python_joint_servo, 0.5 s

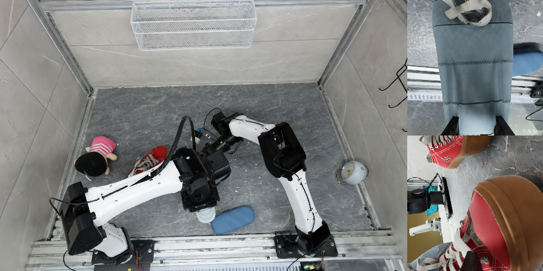R joints 31 137 99 -59 -65 -15, 289 46 54, -51 75 -42, 33 -29 -90, 1. L joints -63 90 78 -75 11 -74, 102 32 161, -15 -15 -98, 20 -97 12, 35. Camera -102 36 900, 53 -1 -85, -3 -100 -1
right.servo_j([0.541, 2.396, 1.727, -1.033, -1.128, -0.255])
right.gripper.move(0.001)
left.servo_j([-1.097, 1.570, 1.367, -1.308, 0.199, -1.292])
left.gripper.move(0.035)

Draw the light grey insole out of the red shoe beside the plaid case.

right.servo_j([0.537, 2.392, 1.739, -1.105, -1.027, -0.248])
right.gripper.move(0.002)
left.servo_j([-1.390, 1.302, 1.439, -1.213, 0.042, -1.549])
left.gripper.move(0.029)
